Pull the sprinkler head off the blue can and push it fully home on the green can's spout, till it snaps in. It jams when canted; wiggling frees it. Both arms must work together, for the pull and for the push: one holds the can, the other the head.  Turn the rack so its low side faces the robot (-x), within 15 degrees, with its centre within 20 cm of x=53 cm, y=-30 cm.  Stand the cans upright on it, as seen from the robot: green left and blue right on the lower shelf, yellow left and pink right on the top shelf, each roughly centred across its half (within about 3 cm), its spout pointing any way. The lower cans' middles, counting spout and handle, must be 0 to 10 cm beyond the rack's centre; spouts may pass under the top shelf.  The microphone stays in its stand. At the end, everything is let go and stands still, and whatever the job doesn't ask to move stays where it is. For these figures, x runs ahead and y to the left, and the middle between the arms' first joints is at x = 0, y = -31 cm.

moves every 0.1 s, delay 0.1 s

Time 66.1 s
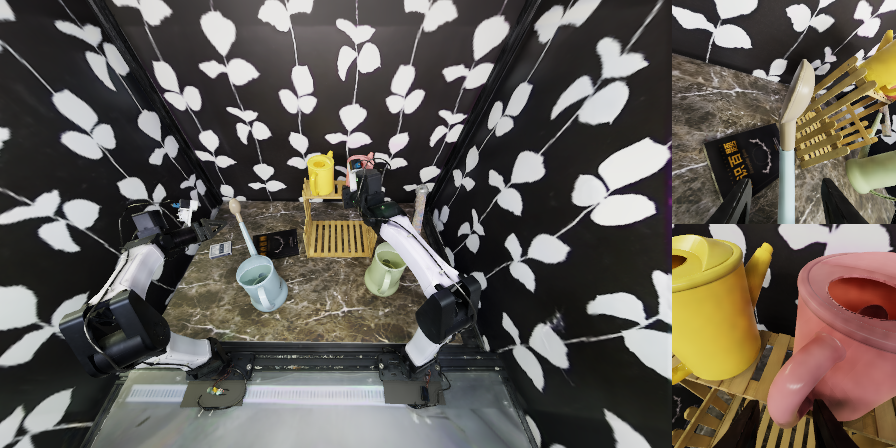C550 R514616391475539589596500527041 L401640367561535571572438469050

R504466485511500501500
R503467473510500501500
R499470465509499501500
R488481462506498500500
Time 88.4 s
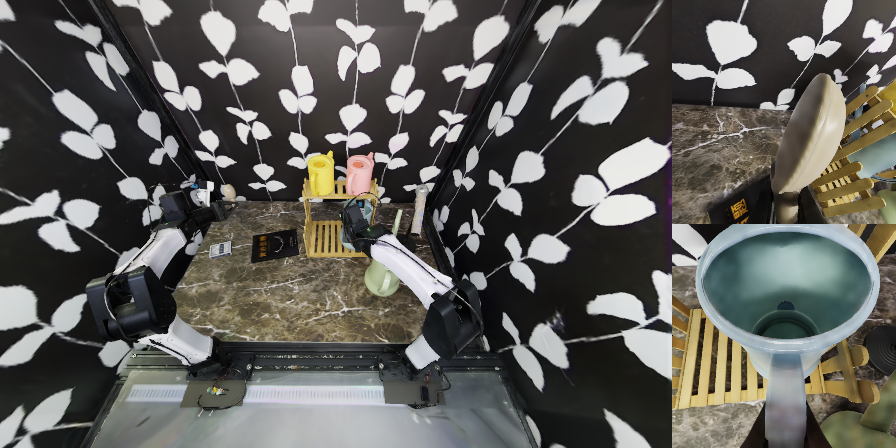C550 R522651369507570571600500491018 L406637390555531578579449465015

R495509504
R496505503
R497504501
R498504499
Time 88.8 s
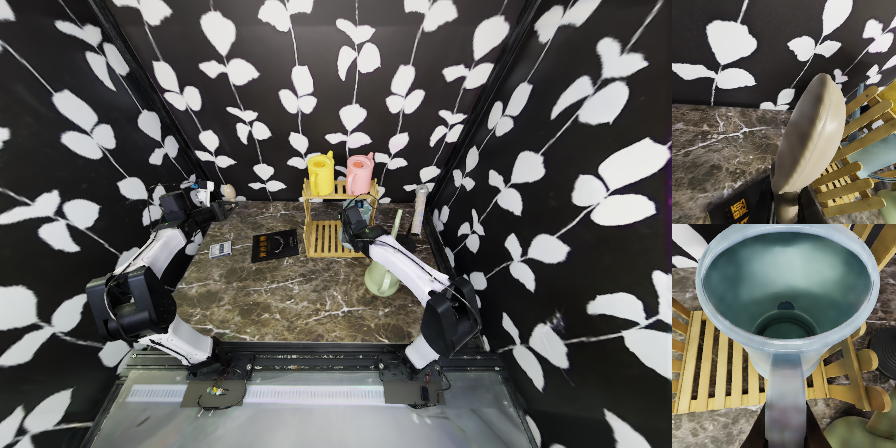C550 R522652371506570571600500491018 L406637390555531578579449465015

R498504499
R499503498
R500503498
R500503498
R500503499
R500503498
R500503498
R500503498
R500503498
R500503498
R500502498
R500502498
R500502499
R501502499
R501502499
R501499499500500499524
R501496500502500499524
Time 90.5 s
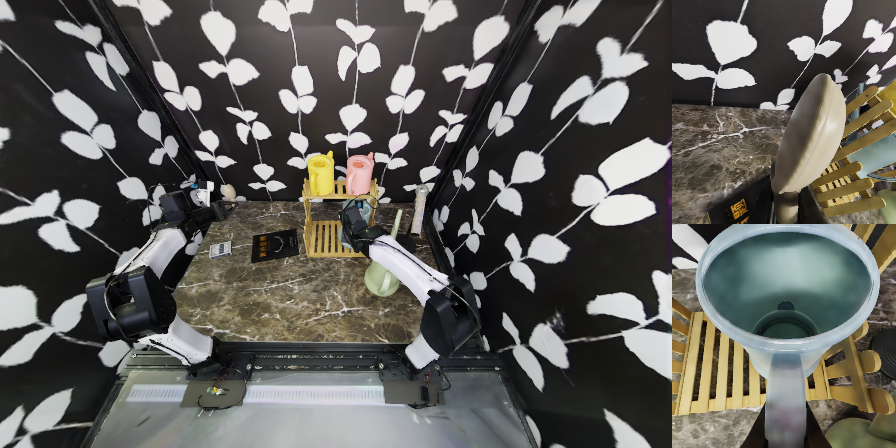C550 R521652371506570572600501491019 L406637390555531578579449465015

R502493501503500498520
R504487503505501498500
R503476496505501498500
R502468487505501498500
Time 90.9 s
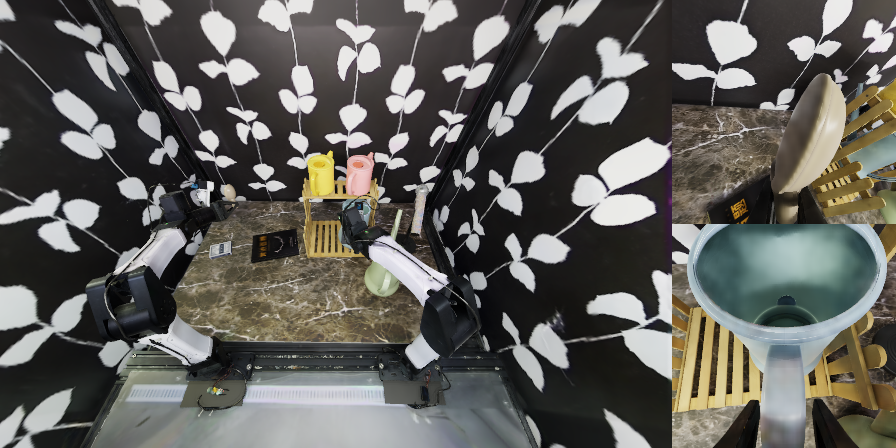C550 R521654370506571570600501491040 L406637390555531578579449465015

R504462476505502498500
R505457469506503498500
R511458463507505498500
R516464459506507498500
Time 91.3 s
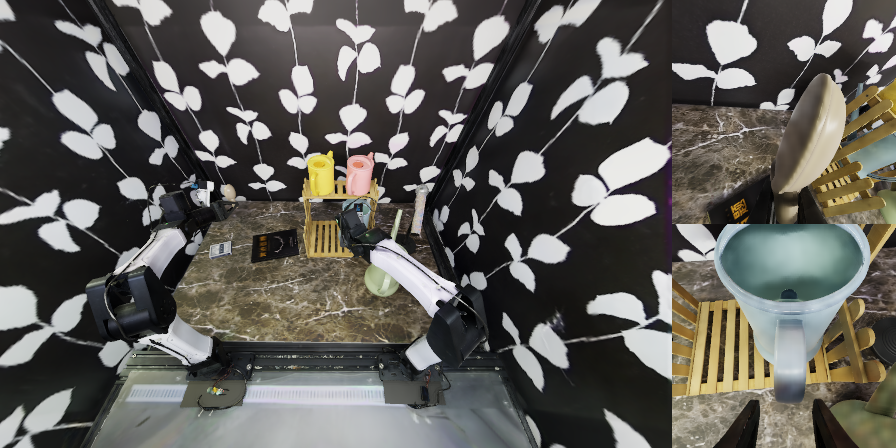C550 R520649363505570571600502491040 L406637390555531578579449465015

R518475464504507497500
R521481463502508496500
R523483461502508495500
R523484461502508495500
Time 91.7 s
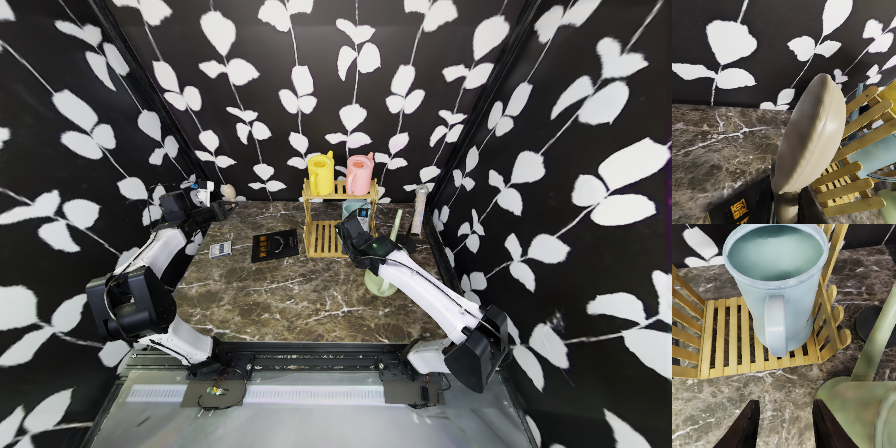C550 R522643350508570571599503486040 L406637390555531578579449465015

R525483458503508496500
R527483458503508496500
R526486463503507496500
R527490462502507496500
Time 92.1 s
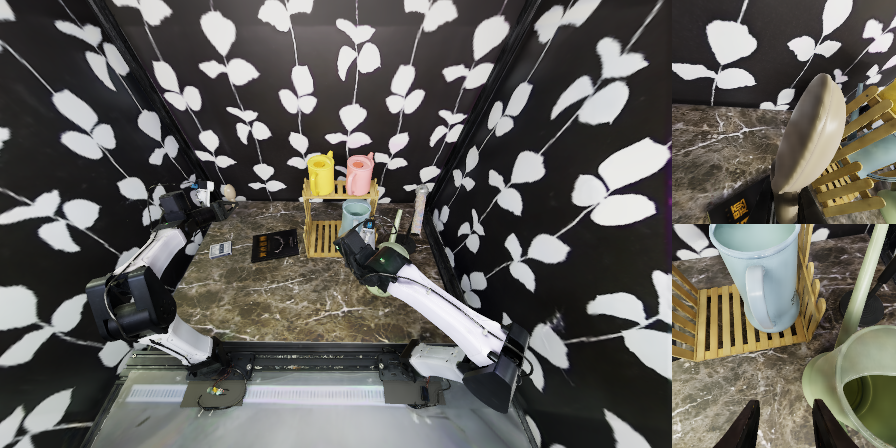C550 R525641339510570571598503483040 L406637390555531578579449465015

R528494461502508496500
R527496461501507495500
R529498461502508496500
R530499463502508496500
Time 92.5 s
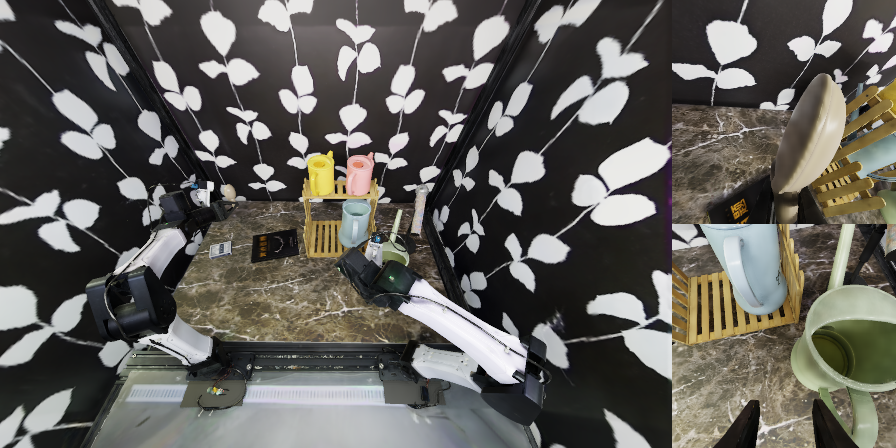C550 R529642325513572569598504478040 L406637390555531578579449465015

R530501466502507496500
R526496479503506496500
R525498485503506496500
R522499489504505496500
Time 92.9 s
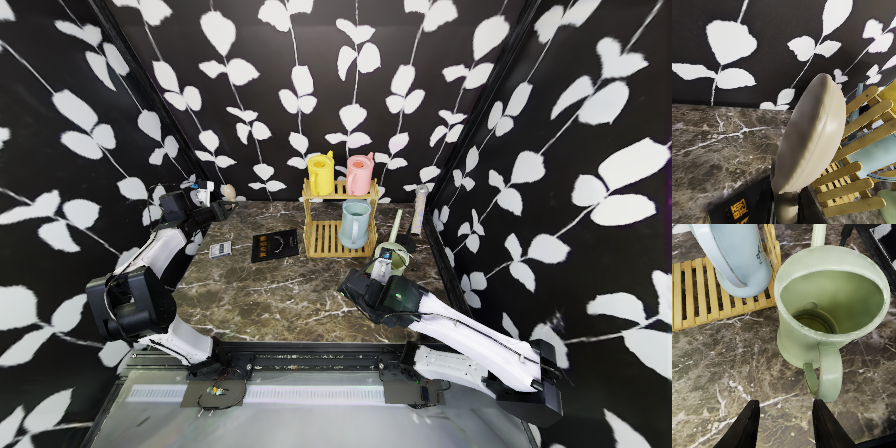C550 R534645316515573566596504473040 L406637390555531578579449465015

R520501489504504495500
R519499491504503495500
R517497494505502496500
R516495496505502496500
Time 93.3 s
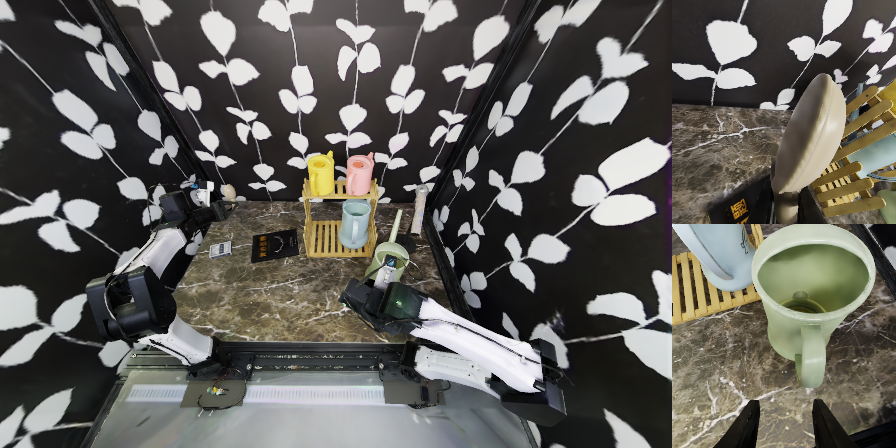C550 R537648312518574564595503470040 L406637390555531578579449465015

R515494496505501496500
R515494497505501496500
R515495497504501495500
R514493498504500495500
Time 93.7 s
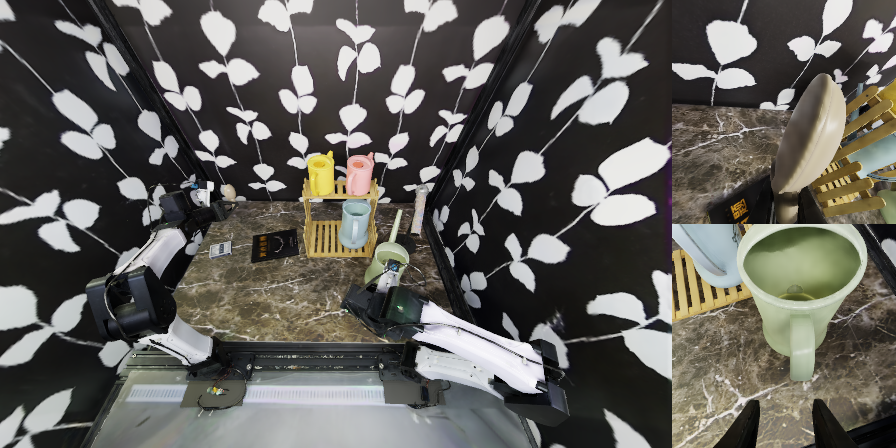C550 R538650310518575564595504468040 L406637390555531578579449465015

R512491500505500495500
R511491501505499495500
R510490501505499495500
R510490502505499495500
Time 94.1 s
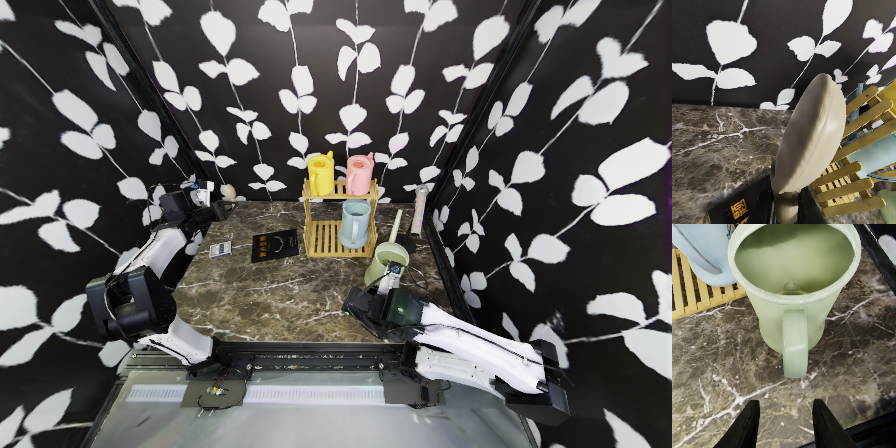C550 R539651310519575564594505467040 L406637390555531578579449465015

R510489502505499495500
R509490503504499495500
R506492502503499496500
R503495502502499498500
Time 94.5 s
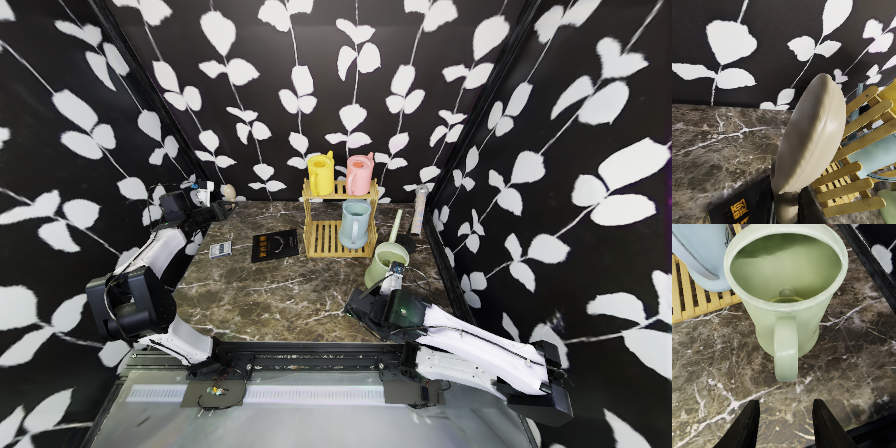C550 R541649310521572566594503467040 L406637390555531578579449465015

R500496501
R499497501
R498498500
R498499500
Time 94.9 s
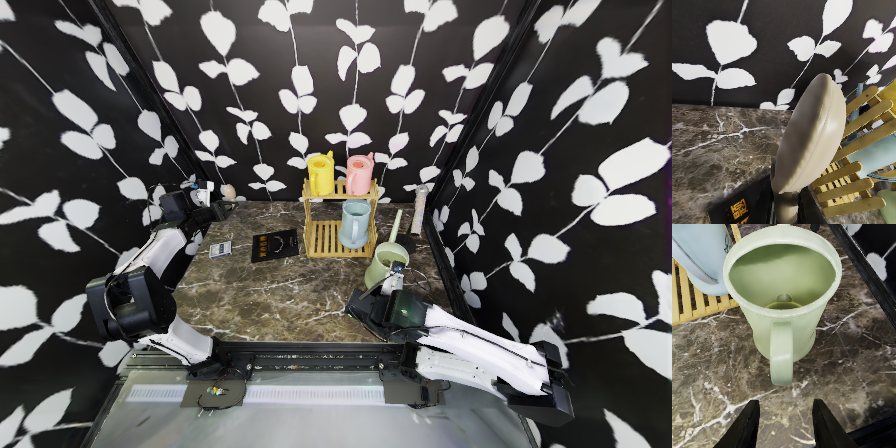C550 R542648310522571567595501468040 L406637390555531578579449465015

hold
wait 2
R500506507
R502512514
R503517518500500500500
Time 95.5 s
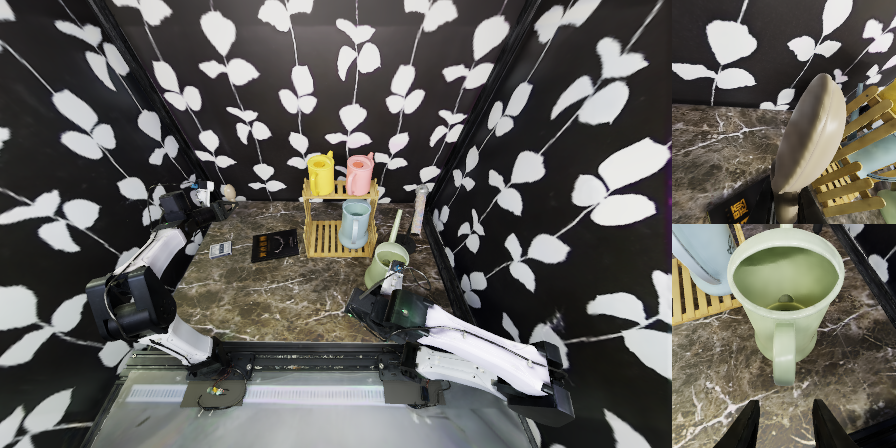C550 R542648311521571567595502468040 L406637390555531578579449465015

R502520516
R497519514498497500500
R495515510498497501500
R495513508498497502500
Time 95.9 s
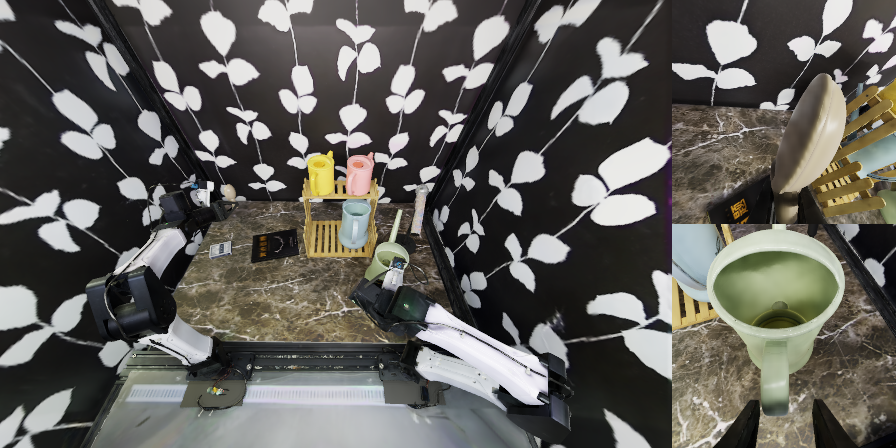C550 R544652316524570567594499467040 L406637390555531578579449465015

R495513507499498503500
R497514506498499503500
R498514506498499502500
R498514507
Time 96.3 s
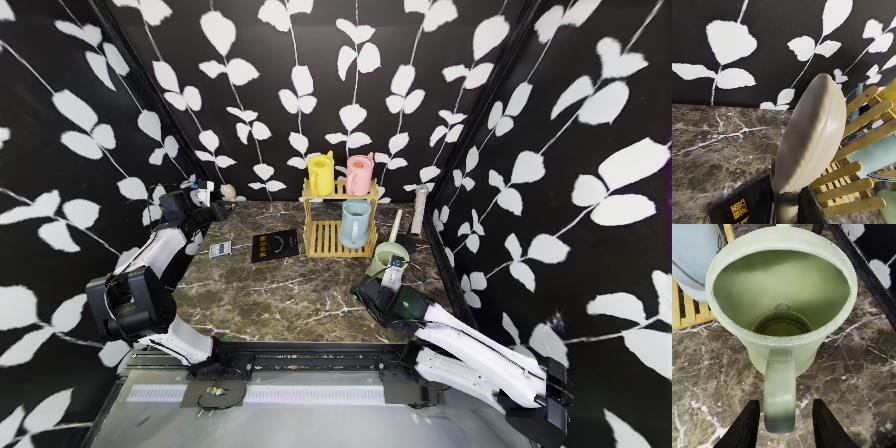C550 R544654318524570568595499468040 L406637390555531578579449465015

R498514507
R497512505499499503500
R496509503499499503500
R495508501499499503500
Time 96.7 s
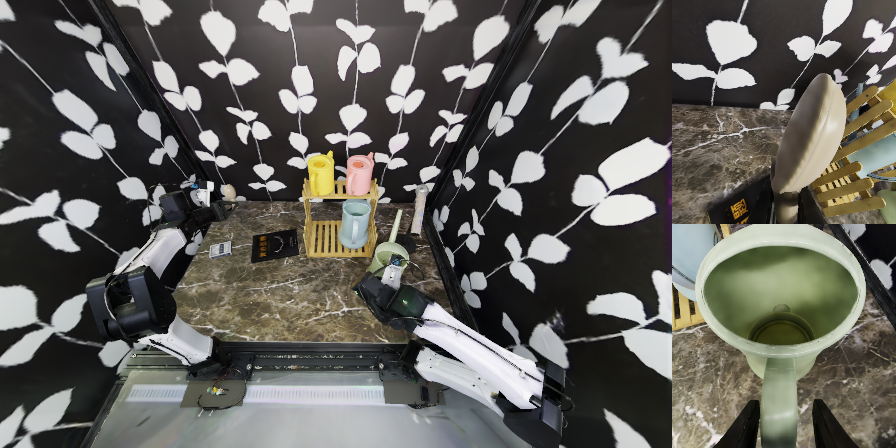C550 R545656319524570567595498468040 L406637390555531578579449465015

R496508500499500503500
R497508500498500503500
R497508500498500503500
R497507500
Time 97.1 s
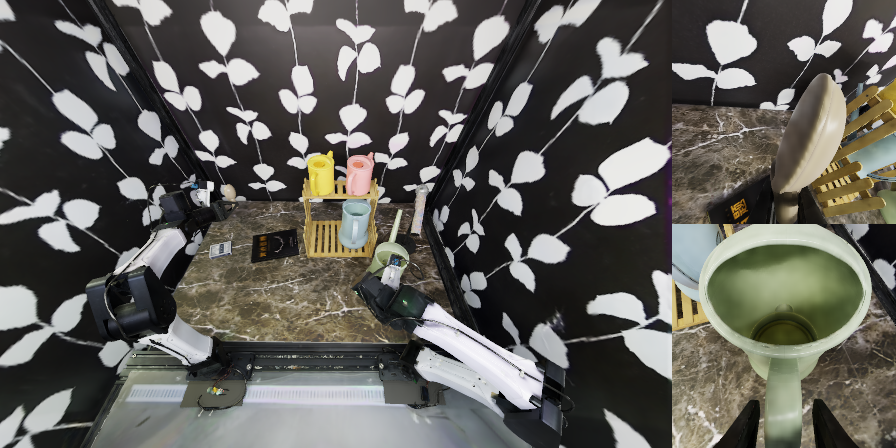C550 R544656320523570567595499469040 L406637390555531578579449465015

R498504500
R499502500
hold
hold
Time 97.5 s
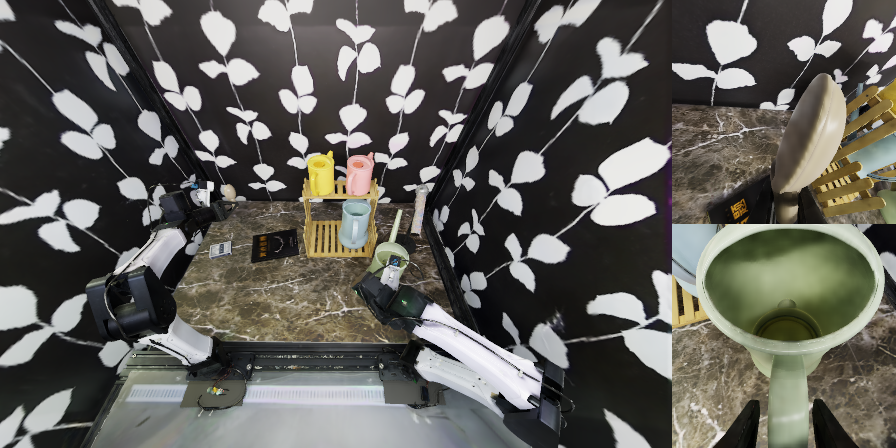C550 R544658320521571567595501469040 L406637390555531578579449465015

hold
R501500500500500499460 L510502496499501499490
R501500500500500499460 L521505492499502498490
R501487499502500499481 L532507487497504497490
